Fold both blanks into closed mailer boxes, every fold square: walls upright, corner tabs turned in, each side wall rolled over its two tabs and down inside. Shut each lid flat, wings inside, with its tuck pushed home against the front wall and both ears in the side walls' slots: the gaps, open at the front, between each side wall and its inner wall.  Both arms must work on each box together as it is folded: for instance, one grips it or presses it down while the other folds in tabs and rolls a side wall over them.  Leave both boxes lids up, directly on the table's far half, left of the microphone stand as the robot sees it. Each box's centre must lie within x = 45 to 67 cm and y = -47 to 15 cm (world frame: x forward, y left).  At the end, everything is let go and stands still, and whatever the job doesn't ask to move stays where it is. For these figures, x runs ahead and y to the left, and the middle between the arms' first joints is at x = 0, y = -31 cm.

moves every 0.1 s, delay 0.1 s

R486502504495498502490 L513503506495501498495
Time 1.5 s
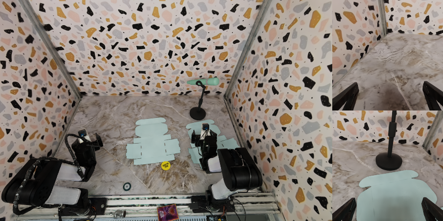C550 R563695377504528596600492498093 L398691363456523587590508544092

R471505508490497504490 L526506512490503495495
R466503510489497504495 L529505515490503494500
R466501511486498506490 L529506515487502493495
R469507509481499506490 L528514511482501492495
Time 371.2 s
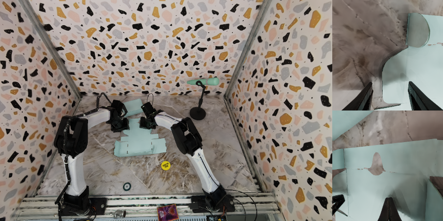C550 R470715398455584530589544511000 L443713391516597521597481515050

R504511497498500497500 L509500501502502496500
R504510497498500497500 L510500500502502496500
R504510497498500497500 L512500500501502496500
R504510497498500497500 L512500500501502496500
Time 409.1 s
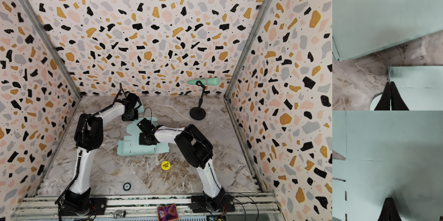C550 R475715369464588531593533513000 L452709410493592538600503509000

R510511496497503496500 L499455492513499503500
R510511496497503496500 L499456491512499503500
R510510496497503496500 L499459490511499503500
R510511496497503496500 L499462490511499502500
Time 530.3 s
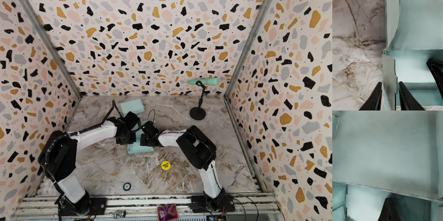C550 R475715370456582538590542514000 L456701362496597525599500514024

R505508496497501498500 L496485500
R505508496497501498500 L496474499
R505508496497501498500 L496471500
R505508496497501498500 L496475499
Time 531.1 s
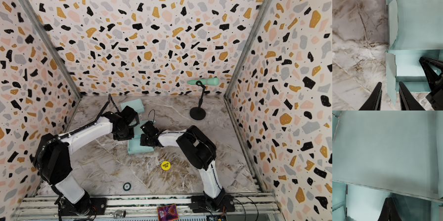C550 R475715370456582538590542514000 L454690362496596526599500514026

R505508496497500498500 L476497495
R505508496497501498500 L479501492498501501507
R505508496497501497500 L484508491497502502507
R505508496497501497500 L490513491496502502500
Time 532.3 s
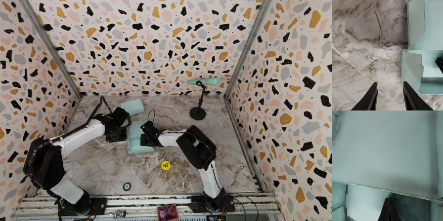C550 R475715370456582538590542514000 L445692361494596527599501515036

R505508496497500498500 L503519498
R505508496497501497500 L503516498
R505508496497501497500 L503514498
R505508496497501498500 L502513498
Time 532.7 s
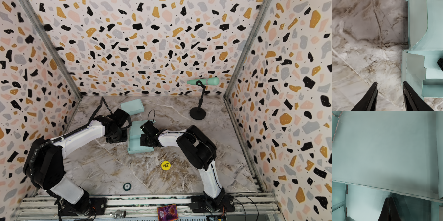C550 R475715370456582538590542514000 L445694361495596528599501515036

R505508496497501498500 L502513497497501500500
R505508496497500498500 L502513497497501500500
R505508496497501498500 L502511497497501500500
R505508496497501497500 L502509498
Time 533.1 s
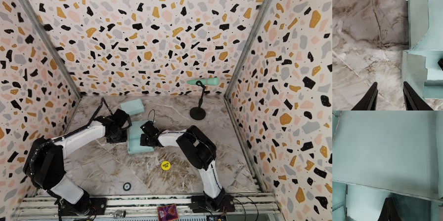C550 R475715370456582538590542514000 L445695361495596527599501515036

R505508496497501498500 L502506498
R505508496497501498500 L502502499
R505508496497501498500
R505508496497501497500
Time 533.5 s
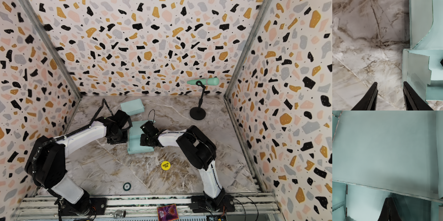C550 R475715370456582538590542514000 L445697361495596526599501514036

R505508496497501497500
R505508496497501498500
R505508496497500498500 L504501501499500499500
R505508496497500498500 L509503502498500497500
R505508496497501498500 L513503504498500495500
R505508496497501497500 L517501506499500494500
R505508496497501497500 L519498508501500495500
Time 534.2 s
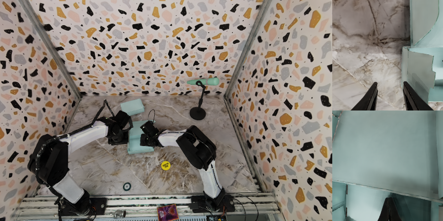C550 R475715370456582538590542514000 L447700360497598522599500514036

R505508496497501498500 L520498508502499496500
R505508496497500498500 L520500507502499497500
R505508496497500498500 L519501507502498497500
R505508496497501498500 L516508507502498498500
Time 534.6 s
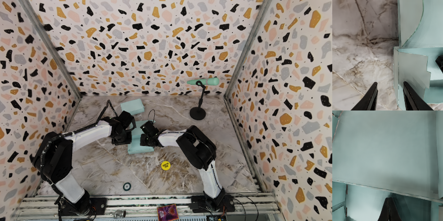C550 R475715370456582538590542514000 L452702361499598521599498512036

R505508496497501497500 L514513508502498498500
R505508496497501497500 L510511507503498498500
R505508496497501498500 L506509505502498498500
R505508496497500498500 L503508502502498499500
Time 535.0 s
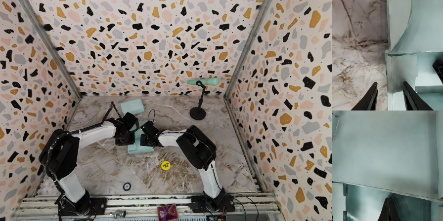C550 R475715370456582538590542514000 L455705362500597522599497513036

R505508496497500498500 L502506501
R505508496497501497500 L501505500
R505508496497501497500 L501508499
R506508496497501498500 L501511499
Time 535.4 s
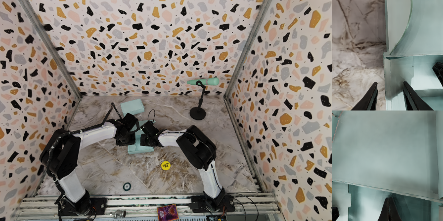C550 R475715370456582538590542514000 L455707363501597523599496513036

R505508496497500498500 L500512499
R505508496497500498500 L499511499500499500491
R505508496497501498500 L498509499500499500491
R505508496497501497500 L498508499500499500495
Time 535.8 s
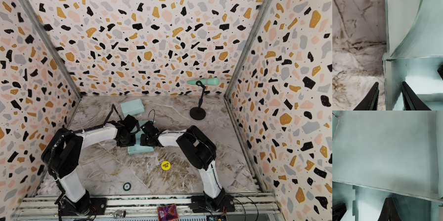C550 R475715370456582538590542514000 L455710362501597523599496513028

R505508496497501497500 L497507499500499500492
R505508496497501497500 L495506499500499500492
R505508496497500498500 L495504499500499500485
R505508496497500498500 L494502499500499500489
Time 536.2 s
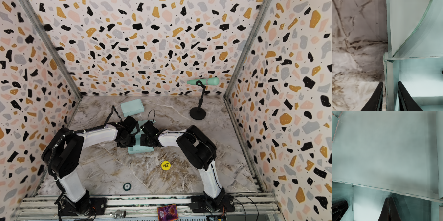C550 R475715370456582538590542514000 L455712362501597523599496513014

R505508496497500498500 L495501500500499500492
R505508496497501497500 L497500500
R505508496497501497500
R505508496497501498500
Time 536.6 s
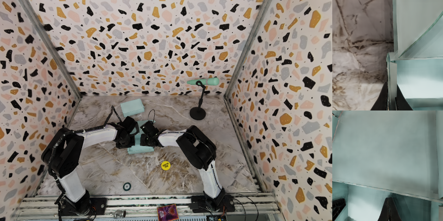C550 R475715370456582538590542514000 L454712362500597523599497513006

R505508496497500498500
R505508496497500498500 L499499500501499499506
R505508496497501497500
R505508496497501497500
R505508496497501497500
R505508496497500498500
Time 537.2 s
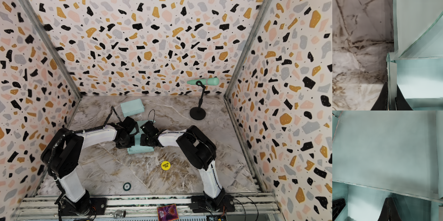C550 R475715370456582538590542514000 L454712362500597523599496513005

R505508496497500498500
R505508496497501498500
R505508496497501497500
R505508496497501497500
R505508496497501498500
R505508496497500498500
R505508496497500498500
R505508496497501497500
R505508496497501497500
R505508496497501497500
R505508496497500498500 L499499500500500500514
R505508496497500498500 L499499500500500500511
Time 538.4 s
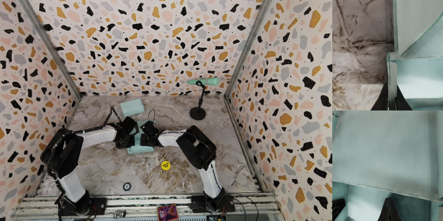C550 R475715370456582538590542514000 L453712362501597523599496514010

R505508496497500498500 L500499500500500500505
R505508496497501497500 L503498500
R505508496497501497500 L503498500
R505508496497501498500 L503498500
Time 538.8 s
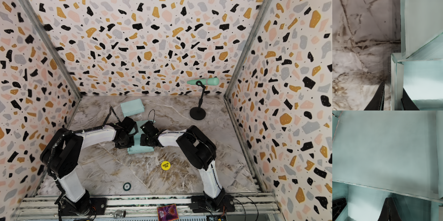C550 R475715370456582538590542514000 L452713362500597523599496515016

R505508496497500498500 L502498501
R505508496497500498500 L502498501500501500514
R505508496497501497500 L502498501500501500514
R505508496497501497500 L502498501500501500508
R505508496497501497500 L502498502
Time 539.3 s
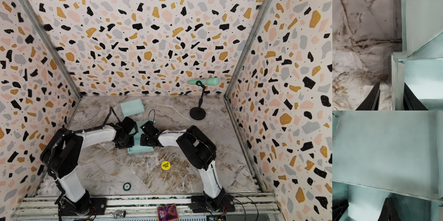C550 R475715370456582538590542514000 L452713361500598522599496515029

R505508496497500498500 L502498503
R505508496497500498500 L502498503
R505508496497500498500 L502499502
R505508496497501497500
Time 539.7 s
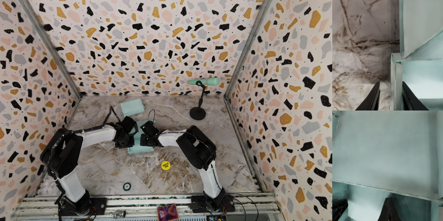C550 R475715370456582538590542514000 L453712362501597523599496515029

R505508496497501497500 L501489500
R505508496497501497500 L500477500
R505508496497500498500 L500470500
R505508496497500498500 L499469498
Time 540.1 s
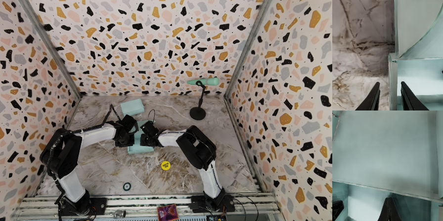C550 R475715370456582538590542514000 L454707363501597524599495514029

R505508496497500498500 L497467497
R505508496497501497500 L496466498
R505508496497501497500 L495470510498500502505
R505508496497501498500 L494476521498500503505
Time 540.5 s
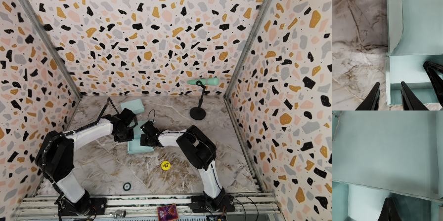C550 R475715370456582538590542514000 L455695365502597525599494514031

R505508496497500498500 L493486529497500504508
R505508496497500498500 L490499534495499506506
R505508496497501497500 L489512532493499507505
R505508496497501497500 L489517531494500506500
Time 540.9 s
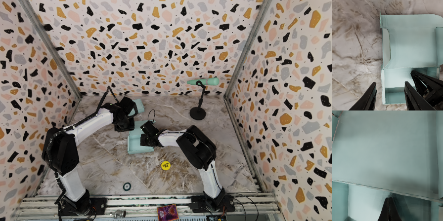C550 R475715370456582538590542514000 L455688377501596526599495514040

R505508496497501497500 L490518528495500505500
R505508496497500498500 L490517525496500504500
R505508496497500498500 L492514516497500503500
R505508496497500498500 L493512507497500503500
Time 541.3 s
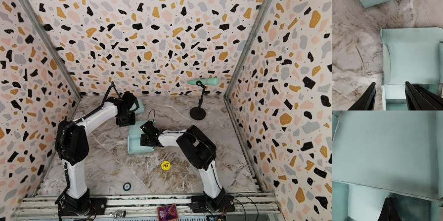C550 R475715370456582538590542514000 L454690386500597525599497513041

R505508496497501497500 L493520502497499502500
R505508496497501497500 L494527502498499502500
R506508496497501497500 L494529502498499502500
R505508496497500498500 L494533501498499502500
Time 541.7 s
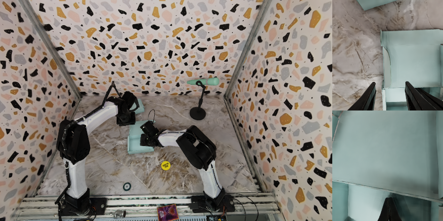C550 R475715370456582538590542514000 L454693386499597524599498513041

R505508496497500498500 L494531503498499502500
R505508496497501498500 L494527503
R505508496497501497500 L494526503498498502500
R505508496497501497500 L494526502498498502500
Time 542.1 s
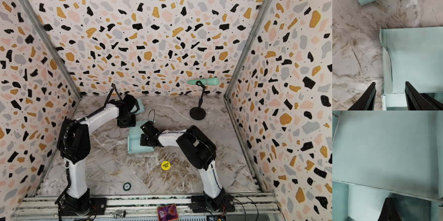C550 R475715370456582538590542514000 L454696386499597524599497512041

R505508496497501498500 L494528501498498502500
R505508496497500498500 L493528501498498502500
R505508496497500498500 L493524501498498502500
R505508496497501497500 L494520501498498502500
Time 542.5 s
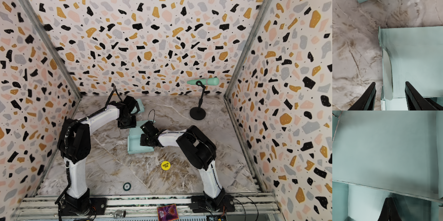C550 R475715370456582538590542514000 L454699386500597524599497512041

R505508496497501497500 L492518501498498502490
R505508496497501498500 L491519500497498502490
R505508496497500498500 L490519499497498502481
R505508496497500498500 L489519499497498502486
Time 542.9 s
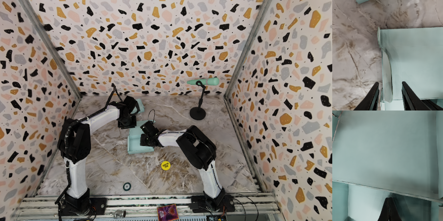C550 R475715370456582538590542514000 L454699386500597525599497513025

R505508496497501497500 L489519499497499502475
R505508496497501497500 L489517499497499502482
R505508496497501498500 L491516499497499502500
R505508496497501498500 L491516499498499502500
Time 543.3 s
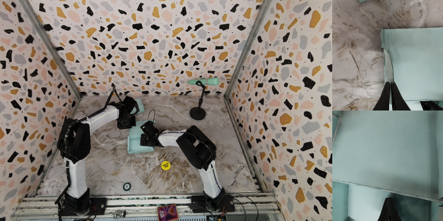C550 R475715370456582538590542514000 L453700386500597524599497513002

R505508496497500498500 L491516499498499502500
R505508496497501498500 L491516499498499502500
R505508496497501497500 L491516499498499502499
R505508496497501497500 L492516498497499503499
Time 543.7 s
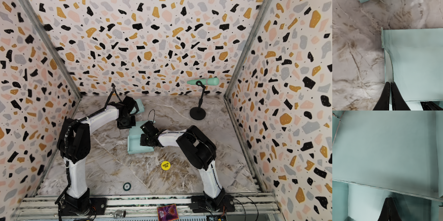C550 R475715370456582538590542514000 L453700387500597525599497514002

R505508496497501498500 L494515496497500503499
R505508496497500498500 L495514495496500503499
R505508495497500498500 L495514495496500503499
R505508496497501497500 L496512494496501503500
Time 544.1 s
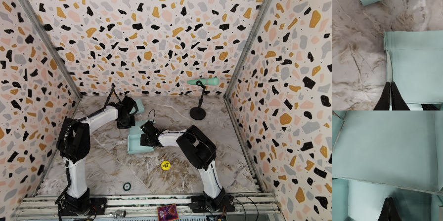C550 R475715370456582538590542514000 L452700388500597526599496514001

R505508496497501497500 L497512493496501503500
R505508496497501497500 L497512494496501502500
R505508496497500498500 L497511493496501502500
R505508495497500498500 L498511493495501502500
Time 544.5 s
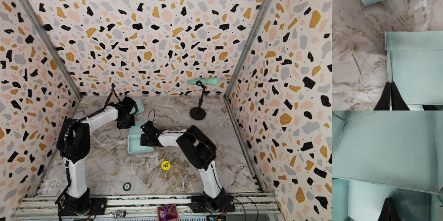C550 R475715370456582538590542514000 L451701388499596526599497515001

R505508496497500498500 L498511493495501502500
R506508496497501497500 L498510493495501502500
R505508496497501497500 L498510493495501502500
R505508496497501497500 L498510493496501502500
R505508496497500498500 L498510493496501502500
R505508496497500498500 L498510493496501502500
R505508496497500498500 L499510493495501502500
R505508496497501497500 L499510493495501502500
R505508496497501497500 L499510493495501502500
R506508496497501497500 L499510493496501502500
R505508496497500498500 L499503494499501502500
R505508496497500498500 L500497495502500501500
R505508496497500498500 L500495496505500501500
R505508496497501497500 L500492497507500501500
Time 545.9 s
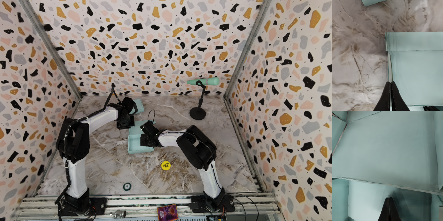C550 R475715370456582538590542514000 L451701388499596528599496515001

R505508496497501497500 L499493497507500502500
R506508496497501497500 L500494496506500503500
R505508496497500498500 L500494496506500503500
R505508496497500498500 L500494495506500503500
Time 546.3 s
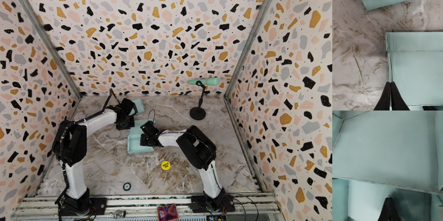C550 R475715370456582538590542514000 L451700387499594535599496515001

R505508496497500498500 L500494495506500503500
R505508496497501497500 L500495494506500503500
R505508496497501497500 L500497494504500502500
R505508496497501497500 L500499495
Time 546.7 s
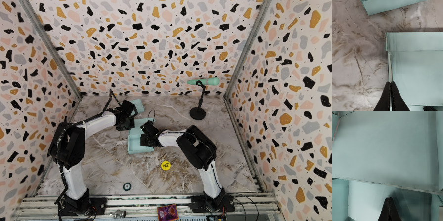C550 R475715370456582538590542514000 L451699387498591541599496514001

R505508496497500498500 L500500495
R505508496497500498500 L500500495
R505508496497501498500 L500500495
R506508496497501497500 L500500495
R506508496497501497500 L500500495
R505508496497501497500 L500500495
R505508496497500498500 L500500495
R505508495497500498500 L500500495
R505508496497500498500 L500500495
R506508496497501497500 L500500495
R506508496497501497500 L500500495
R505508496497501497500 L500500495
R505508496497501498500 L500500495
R505508496497500498500 L500500492
R505508495497500498500 L501499489
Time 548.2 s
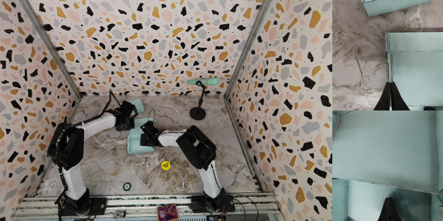C550 R475715370456582538590542514000 L451699387498591542599496514001

R505508496497501497500 L501499489
R506508496497501497500 L501500489
R505508496497501497500 L501502489497500501500
R505508496497500498500 L500502489497500501500
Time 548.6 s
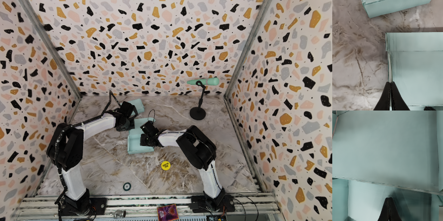C550 R475715370456582538590542514000 L451699387497590544599496514001

R505508496497500498500 L500502489497500501500
R505508496497500498500 L500502489497500501500
R506508496497501497500 L501502489496500501500
R506508496497501497500 L501502489496500501500
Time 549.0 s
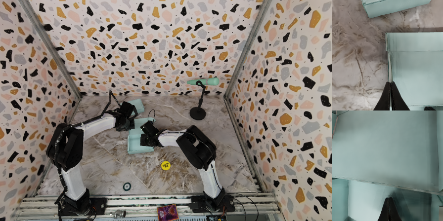C550 R475715370456582538590542514000 L451699387497590544599496514001

R505508496497501497500 L501502489496500501500
R505508496497501498500 L501501491497500501500
R505508496497500498500 L501501491497500500500
R505508496497500498500 L501501491497500500500
R505508496497501497500 L501501491497500500500
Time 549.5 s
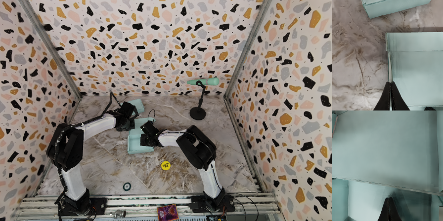C550 R475715370456582538590542514000 L451699387496590544599497514001

R505508496497501497500 L501501492497500500500
R506508496497501497500 L500501492496500499500
R505508496497500498500 L500501492496500499500
R505508495497500498500 L500501492496500499500
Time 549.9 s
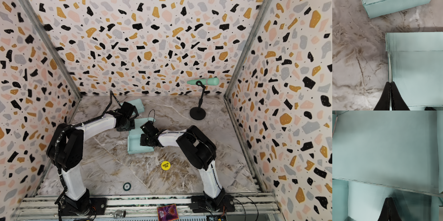C550 R475715370456582538590542514000 L451699386496590544599497514001

R505508496497500498500 L500501493497500499500
R505508496497501497500 L500501494
R506508496497501497500 L500501494
R505508496497501497500 L500501495
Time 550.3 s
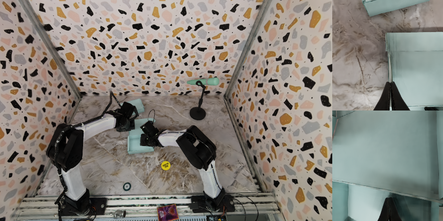C550 R475715370456582538590542514000 L452699386496590543599497514001

R505508496497501498500 L500501495
R505508496497500498500 L500501496
R505508496497500498500 L500501497
R505508496497501497500 L500501497
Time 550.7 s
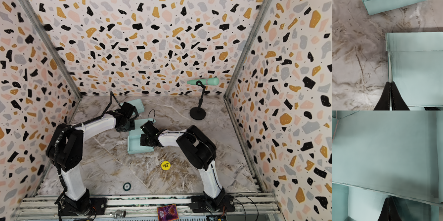C550 R475715370456582538590542514000 L452699385496590543599497514001

R506508496497501497500 L500501497
R506508496497501497500 L500501497
R505508496497500498500 L499501497
R505508496497500498500 L499501497
R505508496497501498500 L499501497
R505508496497501497500 L499501497
R506508496497501497500 L499501497
R507493494497501497500 L499501497
R509478492497500498500 L499501497
R510468491497500498500 L499501497
R511458490497500498500 L499501498
R508445495
R503431500504501503500
